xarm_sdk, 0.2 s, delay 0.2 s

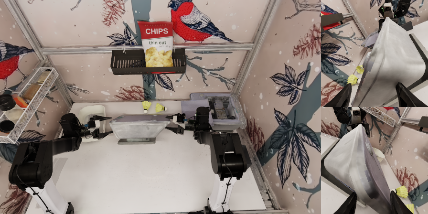R 410 -130 184, 23 97 -8, 89 -18 42, 48. L 401 161 189, 27 -96 -6, -85 -21 -48, 65. Camera -125 -85 900, 67 -1 -74, -3 -100 -1
right.set_servo_cartesian([410.5, -129.8, 183.9, 101.0, -64.8, 156.5])
right.set_gripper_position(458)
left.set_servo_cartesian([401.5, 160.7, 189.3, -97.4, -61.2, -157.7])
left.set_gripper_position(615)

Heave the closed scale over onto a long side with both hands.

right.set_servo_cartesian([429.1, -106.1, 215.5, 101.2, -75.4, 162.1])
right.set_gripper_position(449)
left.set_servo_cartesian([420.1, 134.5, 208.7, -99.6, -74.2, -160.8])
